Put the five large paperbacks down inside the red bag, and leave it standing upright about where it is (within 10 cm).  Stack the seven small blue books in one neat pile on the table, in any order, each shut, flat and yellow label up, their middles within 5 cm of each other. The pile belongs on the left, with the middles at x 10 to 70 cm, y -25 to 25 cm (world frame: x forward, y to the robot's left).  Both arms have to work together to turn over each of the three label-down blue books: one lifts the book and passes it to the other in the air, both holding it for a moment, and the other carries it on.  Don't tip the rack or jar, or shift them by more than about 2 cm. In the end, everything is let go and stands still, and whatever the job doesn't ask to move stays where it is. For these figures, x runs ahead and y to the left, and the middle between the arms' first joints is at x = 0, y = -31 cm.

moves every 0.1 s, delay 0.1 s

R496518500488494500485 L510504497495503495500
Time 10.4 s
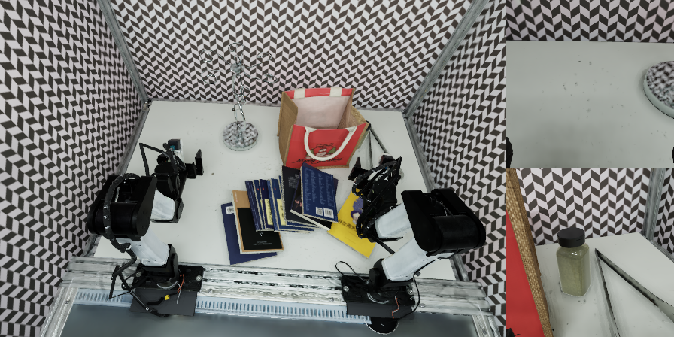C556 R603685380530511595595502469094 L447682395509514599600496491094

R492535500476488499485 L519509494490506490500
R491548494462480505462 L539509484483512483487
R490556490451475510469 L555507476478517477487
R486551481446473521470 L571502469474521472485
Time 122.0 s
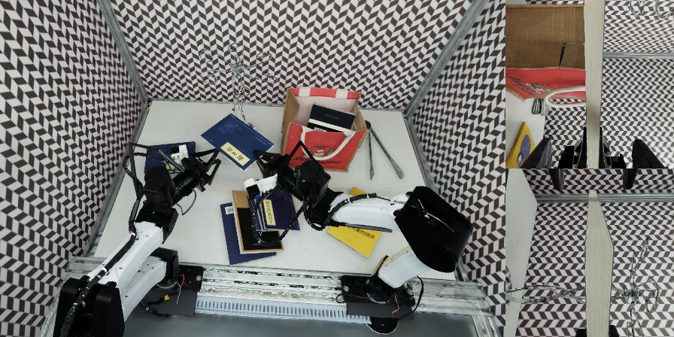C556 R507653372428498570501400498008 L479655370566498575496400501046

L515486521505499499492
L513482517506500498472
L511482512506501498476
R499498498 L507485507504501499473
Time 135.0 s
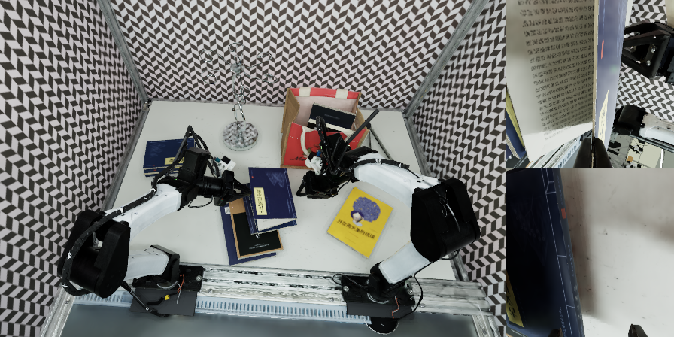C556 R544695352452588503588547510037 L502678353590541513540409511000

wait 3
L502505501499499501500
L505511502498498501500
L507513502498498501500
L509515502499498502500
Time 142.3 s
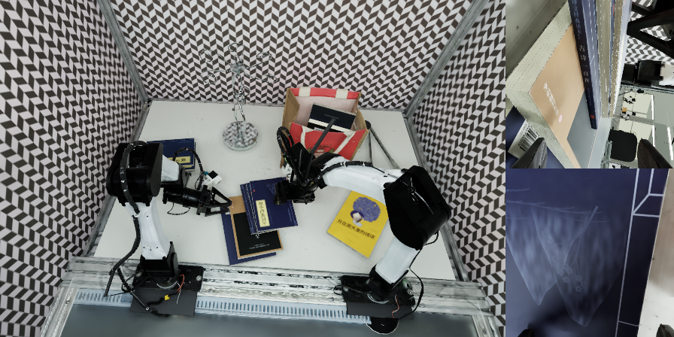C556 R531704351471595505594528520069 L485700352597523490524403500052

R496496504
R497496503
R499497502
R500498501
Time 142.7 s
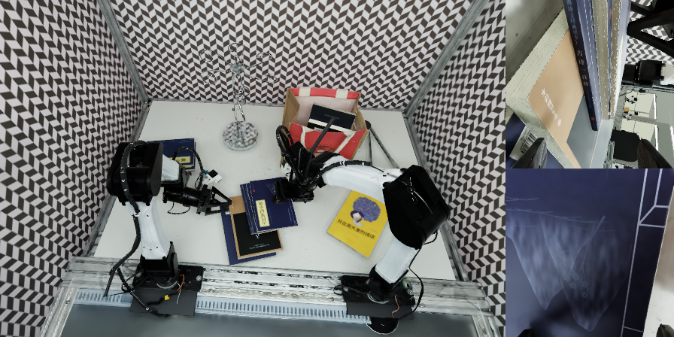C556 R530703352470595506594528520069 L485700352597523490523403499052

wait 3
R499499500
L500501500
R495499501500501501500 L500502500
R491498501501502501500 L500502500
R486499500
R484501499
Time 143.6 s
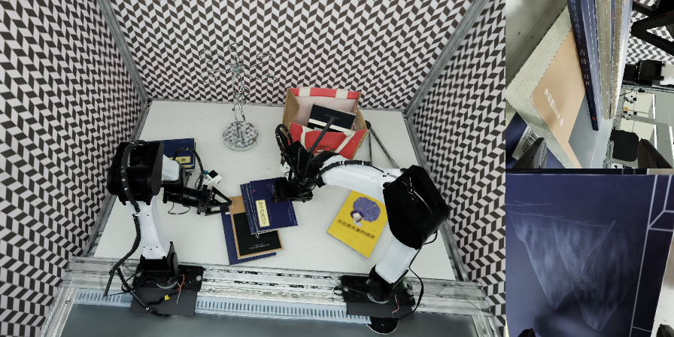C556 R528702352469595506594529520069 L485700352597523490523403500052

R482502499
R480503498
R478502497
R475502495499501501500
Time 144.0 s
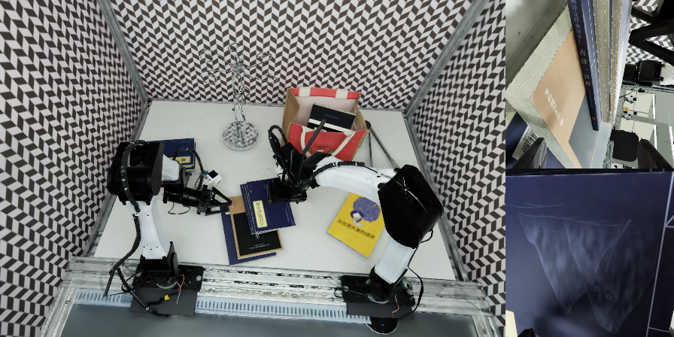C556 R524703351471596508594527519070 L485700352597523490523403500052

R474502493498501500500
R473502491
R471502490
R468502490
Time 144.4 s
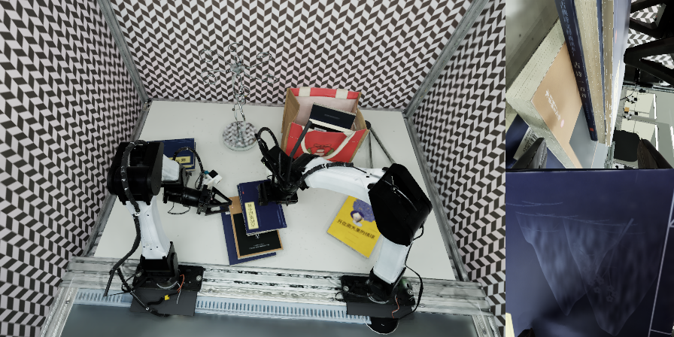C556 R517703349473596507595525519070 L485700352597523490523403499052

R466501492
R465501492
R465500492
R465500492499500502500
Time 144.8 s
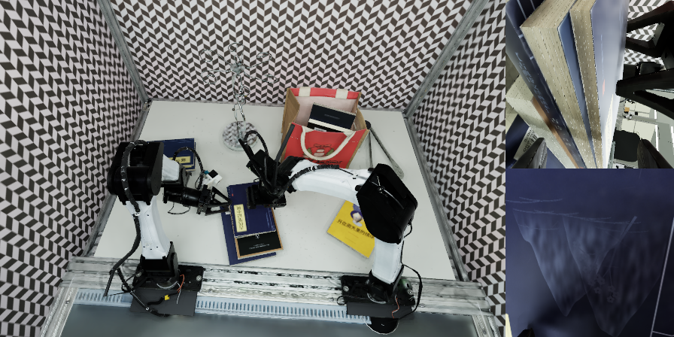C556 R507703347474596507595525519070 L485700352597523490523403499052

R468500494 L500498502500500499500
R470500496500499503500 L500494505501500498500
R473501497501498504500 L500491505501499496463
R477501498501498505500 L500488505501499494463
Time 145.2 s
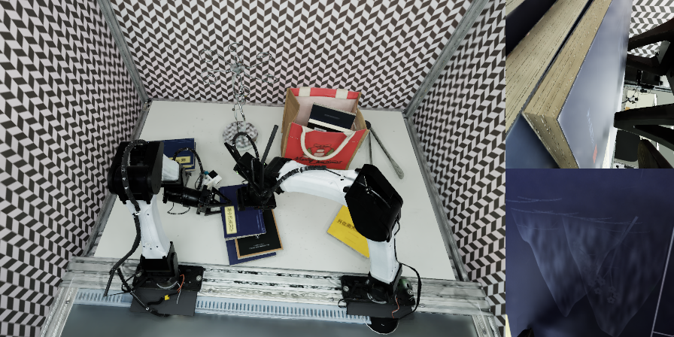C556 R502703346476597506596523517070 L484702352596526490526403499037

R479503498502497506500 L503483504501499491464
R480506498501497506500 L504485503502500491472
R489501495500496505500 L505482503502500492472
R498496492499494504500 L507479503502500493473
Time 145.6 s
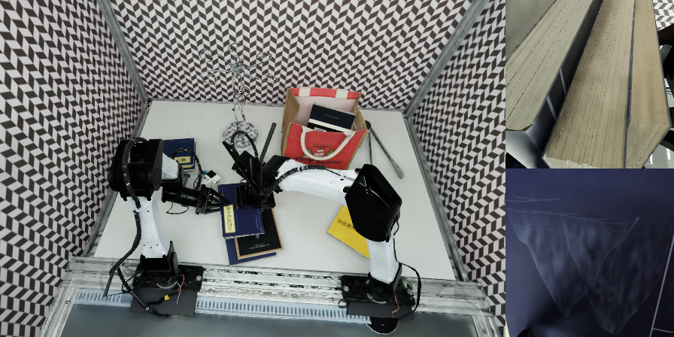C556 R501702346476597506596523517070 L484701353597521490521402502028

R511485492499494504500 L508473502500500494490
R523475492498493503500 L509467502498499495490
R533459497499493504500 L509460501498499496475
R540449504500495504500 L508459498499500499477
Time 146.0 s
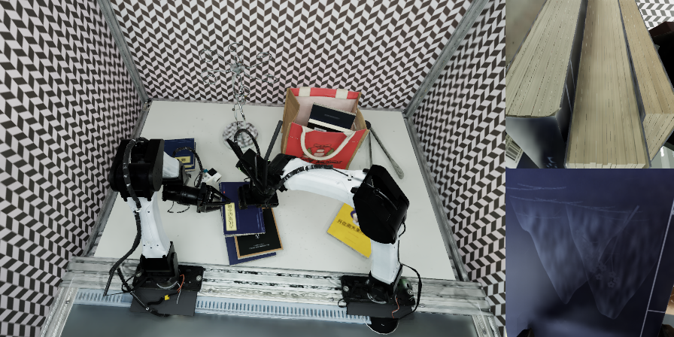C556 R505696345473596505594526521071 L486695353598517490517402501024

R539458509501498503500 L506462498498499499478
R533471509500500501500 L506467498497499498478
R517488504 L504477498497499498490
R506498501499499500500 L503483499498499498490
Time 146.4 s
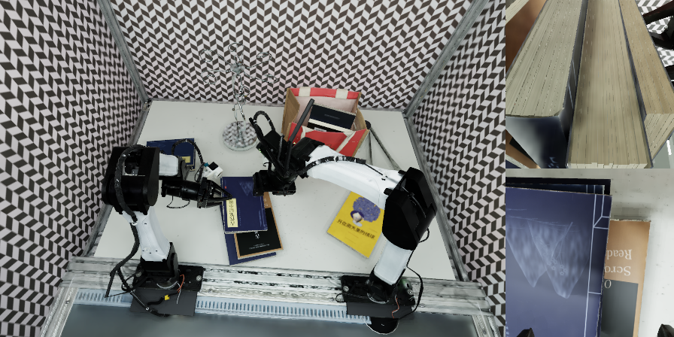C556 R515685349471595507594527519071 L487688352598518490518402499024

L502485500
L502485501
L502486501
L502486500
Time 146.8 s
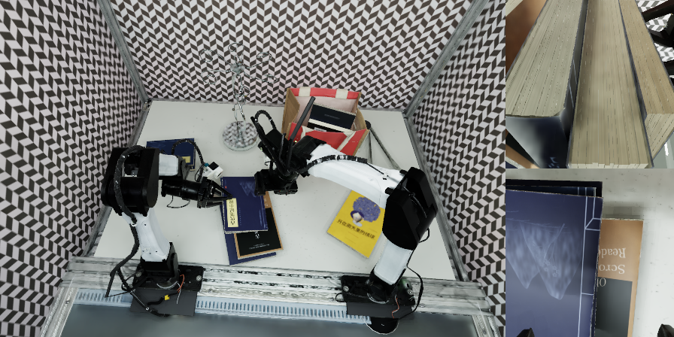C556 R515685349471595507594527520071 L487688352598518490519402500024

L502487501
L502490501
L501494502
L501496502
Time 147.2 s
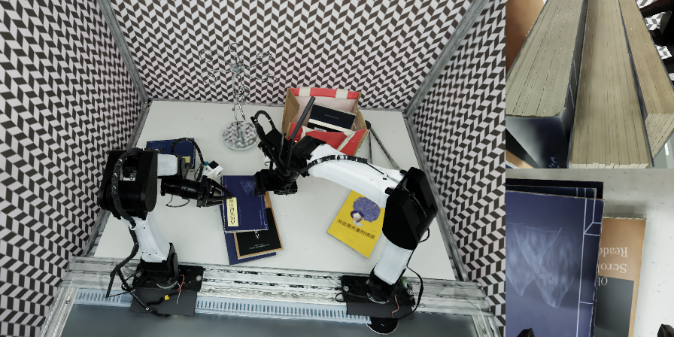C556 R515685349470595506594528521071 L487686352598519489519402500024

L501496502
L501497503
L501497502
L500498502
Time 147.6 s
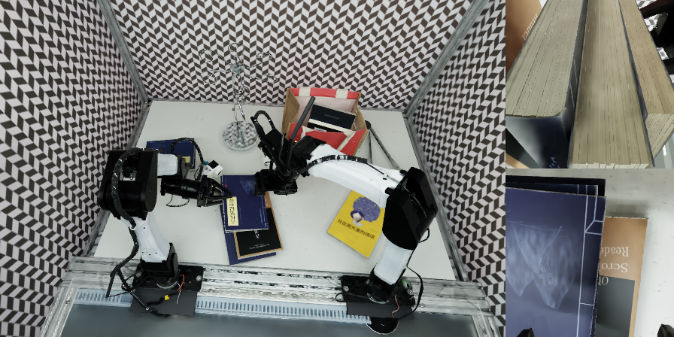C556 R515685349470595506594528521071 L488685352598517490517402501024

hold
hold
hold
hold
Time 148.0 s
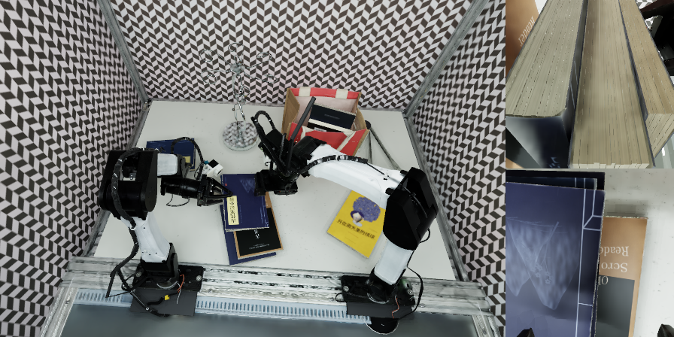C556 R515685349470595506594528521071 L488684352598516490517401501024

hold
hold
R506508492497500498470 L495504504499497500490
R512516485494499496470 L490506508497493500490
R519522477491499494460 L479503519496484501490
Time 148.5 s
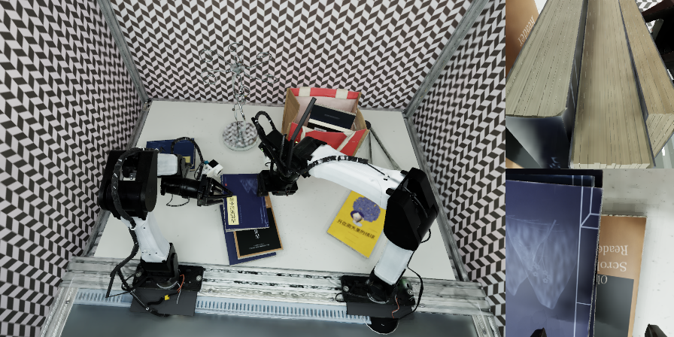C556 R517687347471596504594527520041 L487684353598516492517401501024

R522523473490498494460 L469501530495477502490
R520518476492499495471 L459496540496470503490
R517514480494499495495 L453492549498466505490
R510507489496499497500 L447490552499463506490
